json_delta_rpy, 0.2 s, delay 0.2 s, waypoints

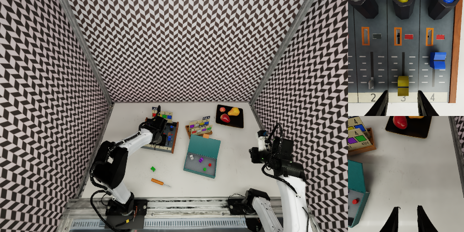R 215 -334 187, 65 0 -76, 0 -100 0, 24. L 339 156 76, 35 -7 -93, -18 -98 1, 39. Camera -123 71 879, 64 0 -77, -1 -100 0

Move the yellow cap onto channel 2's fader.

{"right": {"position": {"x": 0.7, "y": -0.2, "z": 0.7}, "rotation": {"roll": -0.4, "pitch": 0.1, "yaw": -0.2}}, "left": {"position": {"x": 3.2, "y": 0.1, "z": -18.2}, "rotation": {"roll": 0.7, "pitch": 1.1, "yaw": -0.2}}}
